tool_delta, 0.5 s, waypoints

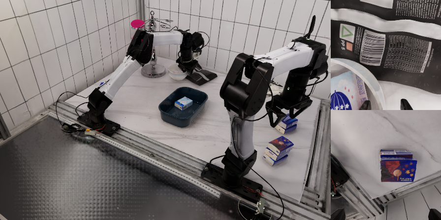R 396 522 660, 0 100 0, 87 0 49, 88. L 126 659 1244, 12 93 35, 76 14 -63, 32. Camera 718, 0 59 81, 100 -1 0

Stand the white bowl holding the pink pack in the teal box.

R500500500500500500501 L500500499499501500468
